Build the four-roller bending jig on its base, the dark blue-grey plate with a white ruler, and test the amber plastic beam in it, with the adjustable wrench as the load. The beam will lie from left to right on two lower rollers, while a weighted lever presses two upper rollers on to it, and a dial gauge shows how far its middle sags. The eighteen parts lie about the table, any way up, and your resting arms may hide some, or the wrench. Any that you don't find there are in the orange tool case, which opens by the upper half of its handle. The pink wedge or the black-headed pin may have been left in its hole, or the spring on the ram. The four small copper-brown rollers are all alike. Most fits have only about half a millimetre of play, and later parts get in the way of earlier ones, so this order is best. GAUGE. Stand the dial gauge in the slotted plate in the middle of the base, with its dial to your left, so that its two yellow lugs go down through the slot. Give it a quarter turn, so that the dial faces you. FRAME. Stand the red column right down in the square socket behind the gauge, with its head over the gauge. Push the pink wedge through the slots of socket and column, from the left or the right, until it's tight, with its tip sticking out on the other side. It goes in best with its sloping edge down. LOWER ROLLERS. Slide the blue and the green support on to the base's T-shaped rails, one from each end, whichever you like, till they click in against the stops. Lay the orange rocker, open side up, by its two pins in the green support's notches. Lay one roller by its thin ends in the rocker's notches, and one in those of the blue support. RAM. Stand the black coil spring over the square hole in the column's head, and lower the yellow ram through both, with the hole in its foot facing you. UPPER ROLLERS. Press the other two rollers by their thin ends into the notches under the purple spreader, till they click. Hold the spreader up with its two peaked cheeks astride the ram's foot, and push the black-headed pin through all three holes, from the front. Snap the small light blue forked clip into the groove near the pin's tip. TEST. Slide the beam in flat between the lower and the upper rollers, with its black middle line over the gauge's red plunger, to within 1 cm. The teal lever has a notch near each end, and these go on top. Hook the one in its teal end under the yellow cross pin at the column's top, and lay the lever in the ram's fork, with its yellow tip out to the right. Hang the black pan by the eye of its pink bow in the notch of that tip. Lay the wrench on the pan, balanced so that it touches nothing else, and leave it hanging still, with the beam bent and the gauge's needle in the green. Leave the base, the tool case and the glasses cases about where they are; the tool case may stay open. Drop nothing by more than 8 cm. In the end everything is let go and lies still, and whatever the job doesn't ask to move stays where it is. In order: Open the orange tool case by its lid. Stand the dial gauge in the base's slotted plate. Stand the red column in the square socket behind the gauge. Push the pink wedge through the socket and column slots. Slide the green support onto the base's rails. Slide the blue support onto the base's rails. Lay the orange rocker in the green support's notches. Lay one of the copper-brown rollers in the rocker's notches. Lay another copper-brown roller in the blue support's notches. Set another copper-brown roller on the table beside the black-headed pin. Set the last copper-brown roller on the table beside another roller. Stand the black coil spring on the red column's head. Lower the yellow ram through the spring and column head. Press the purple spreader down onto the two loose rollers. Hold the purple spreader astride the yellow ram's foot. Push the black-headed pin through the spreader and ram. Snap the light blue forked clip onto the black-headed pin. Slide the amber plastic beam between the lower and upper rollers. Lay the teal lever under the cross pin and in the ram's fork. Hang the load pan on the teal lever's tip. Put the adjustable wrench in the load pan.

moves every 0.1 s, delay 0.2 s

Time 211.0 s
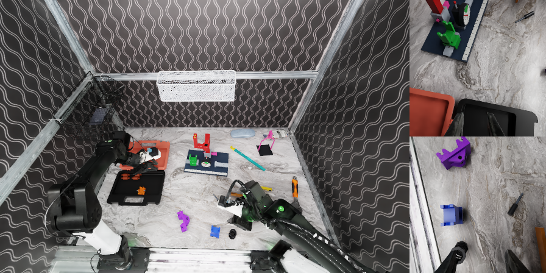C548 R517689306448584516528499596051 L435675358564574521523508403027

R483511495501502499500 L472482478501493506500
R487506500502503501500 L478489482500494505500
R489505501503503501500 L480492485500495505500
R490504501503502501500 L481493487500495505500
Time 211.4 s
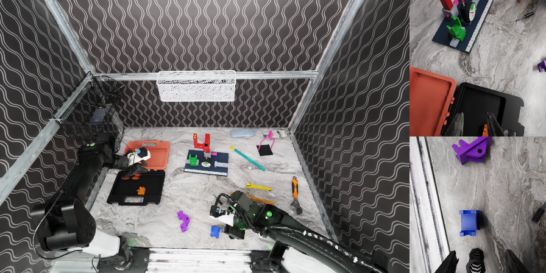C548 R513693301451586512526502596051 L429669353561574527529510405027

R490504499503501501500 L481492489500495505500
R492504501503501501500 L483492490501496505500
R492503501503500501500 L484492491501496505500
R494501503 L486493493501497505500
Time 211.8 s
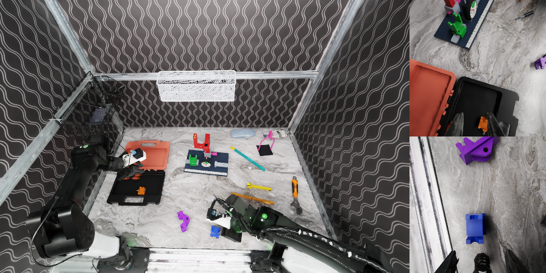C548 R511695300451587511525502597051 L427667351560575528531510406027

R494501502503500500500 L486492494502496505500
R494502501502500500500 L485492495502496505500
R494503499 L484491496503496505500
R495501502 L486492496503496505500
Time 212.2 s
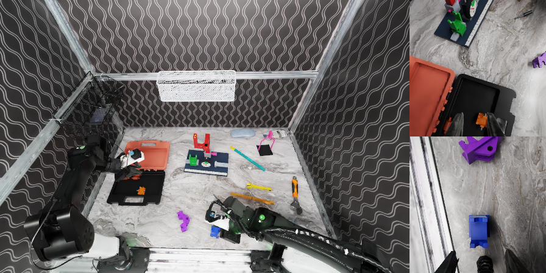C548 R510697298452587510524502597051 L425666350560575529533510406027

R496499503503500502500 L488493497502497505500
R497498505503501501500 L489494498502498505500
R497498505503501501500 L489495498501498505500
R497498505503501501500 L489495499502498505500
